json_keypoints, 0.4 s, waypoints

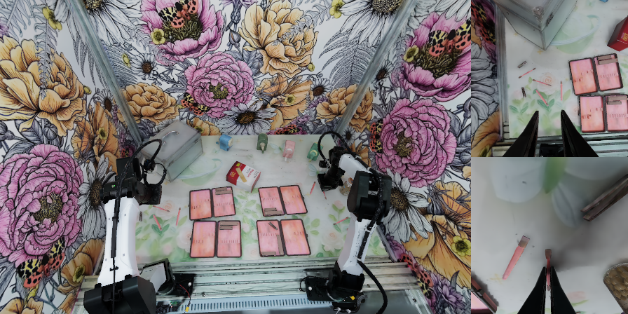R 420 -367 13, 2 0 -100, 6 -100 0, 6. L 250 361 205, 47 1 -88, 0 -100 -1, 31. Camera -130 66 885, 64 0 -76, 3 -100 2
{"right": {"points": [417.8, -366.9, 133.2, 419.2, -353.9, 13.2, 420.8, -379.8, 13.2]}, "left": {"points": [193.8, 360.2, 311.1, 250.0, 335.8, 204.9, 250.2, 386.4, 205.4]}}

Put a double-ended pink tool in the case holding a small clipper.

{"right": {"points": [393.0, -333.6, 186.3, 396.6, -323.3, 66.4, 395.9, -343.3, 66.3]}, "left": {"points": [193.7, 360.1, 310.9, 249.8, 336.2, 204.7, 250.0, 385.7, 205.1]}}
